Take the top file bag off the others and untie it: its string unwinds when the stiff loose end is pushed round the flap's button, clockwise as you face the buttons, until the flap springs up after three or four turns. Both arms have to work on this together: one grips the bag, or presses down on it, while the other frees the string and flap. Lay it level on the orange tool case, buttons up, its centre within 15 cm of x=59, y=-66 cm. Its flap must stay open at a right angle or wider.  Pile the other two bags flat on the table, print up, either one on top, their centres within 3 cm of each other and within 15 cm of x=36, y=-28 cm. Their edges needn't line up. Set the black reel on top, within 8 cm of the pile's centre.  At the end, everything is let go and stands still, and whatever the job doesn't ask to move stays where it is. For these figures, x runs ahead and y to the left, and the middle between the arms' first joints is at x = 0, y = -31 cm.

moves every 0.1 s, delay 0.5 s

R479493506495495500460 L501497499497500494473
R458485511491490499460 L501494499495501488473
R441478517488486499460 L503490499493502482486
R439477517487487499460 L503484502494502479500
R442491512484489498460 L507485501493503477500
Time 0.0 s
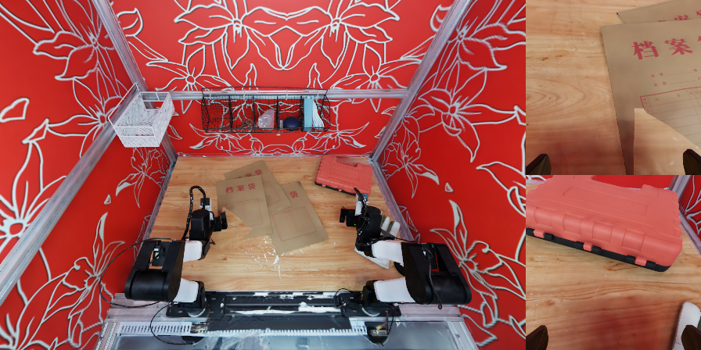C550 R600705369517547586598488487097 L445711367500553584600493504097

R442504508481490497473 L509488498491503477500
R442514507480491497489 L509489497490504476500
R442514508481492497500 L509487497490504476500
R442511510484492497500 L509485497491504476500
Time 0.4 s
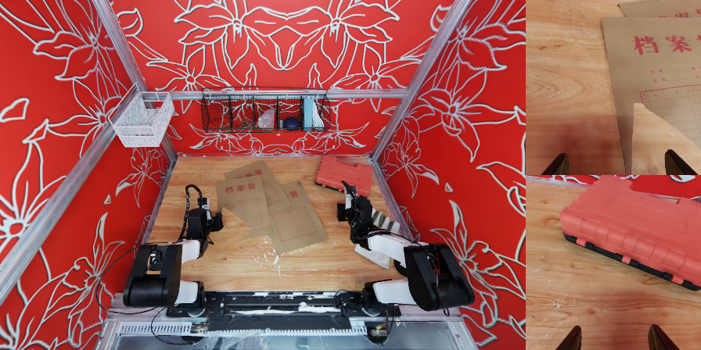C550 R586699375505552585599487502037 L444710366505557582599484505071

R442508512485492497500 L510485497491504476500
R441507512485491497500 L510486496491504476500
R440507512485490497500 L509486496491504475500
R439507510485489497500 L509490496491504475500
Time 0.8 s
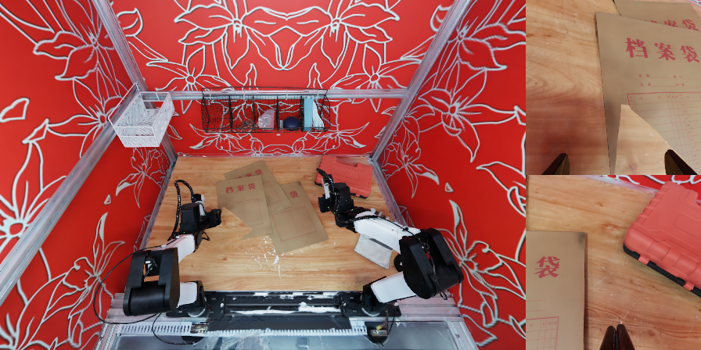C550 R564696380493563577597487519000 L444707366518562577593464507071

R437509508484489498500 L509493496490504475500
R437511506483488498500 L510496496491504475500
R437511505483488497500 L509496497491504475500
R438513504482488497500 L509498498492504475500
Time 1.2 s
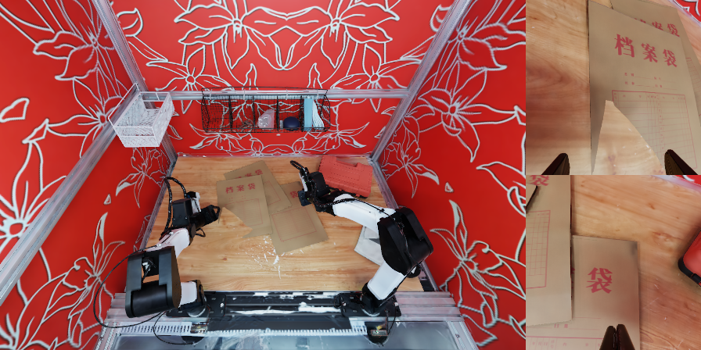C550 R543697386487573567594488532000 L445704366532562572583446510071

R439514502481487496500 L508499499492503475500
R453527496483489496500 L508501499493503475500
R469541489484491495500 L507502499493503476500
R490554482485494493500 L506502500495503476500
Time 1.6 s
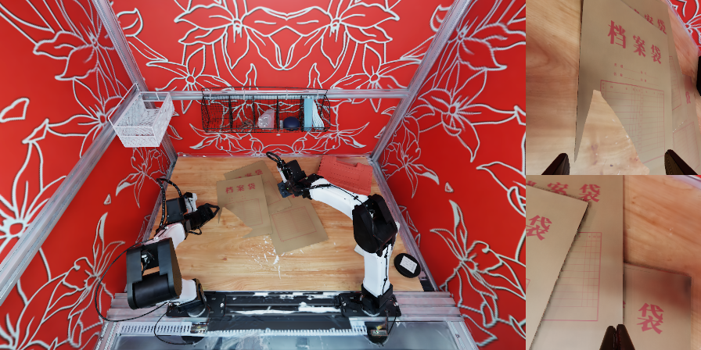C550 R521696394480579558589491544000 L446704365546560565569430516071

R498555486489496495500 L505500502496503476500
R501538490493497496500 L503495503499503482500
R499522494497498498500 L502490504501503488500
R496508498 L501487505503502493500
